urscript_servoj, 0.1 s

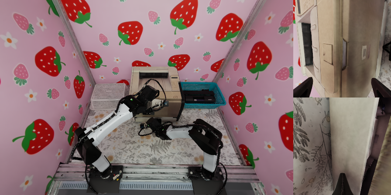R joints 55 111 56 5 35 -53, 332 -3 49, 78 10 -62, 62 2 78, 0. L joints -45 92 93 -47 -17 58, 342 33 285, 68 -27 -69, -72 -1 -70, 94. Camera -127 55 888, 64 1 -77, 1 -100 0
servoj([0.9544, 1.9290, 0.9756, 0.0859, 0.6190, -0.9278]) # right
rq_move(255) # right
servoj([-0.7871, 1.6102, 1.6183, -0.8152, -0.2978, 1.0099]) # left
rq_move(1) # left

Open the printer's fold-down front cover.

servoj([0.8473, 1.5836, 0.7834, -0.2092, 0.3386, -0.9966]) # right
servoj([-0.7439, 1.6683, 1.5697, -0.7100, -0.2695, 1.0423]) # left
